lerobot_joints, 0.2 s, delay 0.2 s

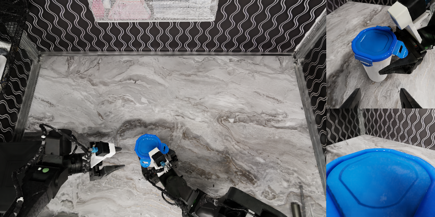R joints 58 110 31 68 22 4, 287 38 92, 80 58 -17, 58 -81 0, 77. L joints -6 71 38 -20 57 48, 255 134 146, 23 -86 -45, -96 -27 2, 53. Camera 79 -23 911, 41 2 -91, 1 -100 -2
{"right_j1.pos": 58.2, "right_j2.pos": 109.8, "right_j3.pos": 31.0, "right_j4.pos": 68.2, "right_j5.pos": 22.1, "right_j6.pos": 3.7, "right_grip.pos": 82, "left_j1.pos": -6.1, "left_j2.pos": 71.2, "left_j3.pos": 37.8, "left_j4.pos": -20.2, "left_j5.pos": 56.6, "left_j6.pos": 47.7, "left_grip.pos": 57}

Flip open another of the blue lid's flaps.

{"right_j1.pos": 48.4, "right_j2.pos": 110.2, "right_j3.pos": 29.5, "right_j4.pos": 71.5, "right_j5.pos": -9.5, "right_j6.pos": -1.8, "right_grip.pos": 39, "left_j1.pos": -9.9, "left_j2.pos": 73.8, "left_j3.pos": 35.8, "left_j4.pos": -9.8, "left_j5.pos": 54.9, "left_j6.pos": 41.1, "left_grip.pos": 57}
